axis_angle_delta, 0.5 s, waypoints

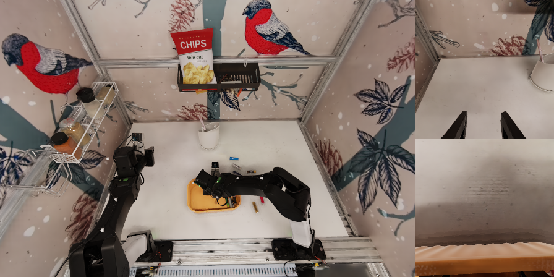R 275 22 16, 50 1 -87, 2 -100 0, 64. L 366 323 213, 92 -6 -39, -6 -100 1, 37. Camera -109 55 858, 63 0 -77, -1 -100 -1

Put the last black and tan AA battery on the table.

right position: -0.2 0.0 0.0; rotation: -0.60 0.77 0.21 0.7; gripper: 4.1
left position: 0.0 0.0 0.0; rotation: 0.14 -0.76 -0.63 0.1
